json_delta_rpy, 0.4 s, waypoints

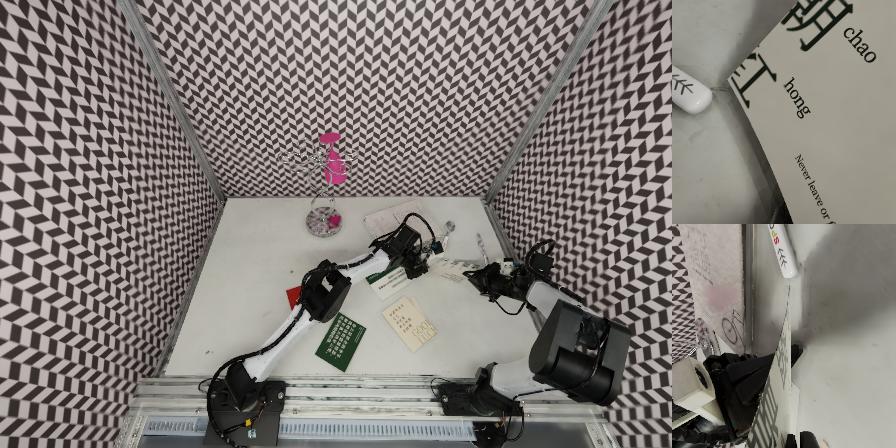R 320 -336 97, 61 52 -60, -49 -35 -80, 1. L 387 -242 14, 6 -76 -65, -99 -13 6, 0. Camera -99 52 871, 63 3 -78, 2 -100 -2

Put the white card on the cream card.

{"right": {"position": {"x": 4.7, "y": 2.6, "z": 15.2}, "rotation": {"roll": 0.4, "pitch": -3.5, "yaw": 1.5}, "grip": 0.00}, "left": {"position": {"x": 6.2, "y": 0.3, "z": 30.3}, "rotation": {"roll": -2.1, "pitch": -1.9, "yaw": 0.0}}}
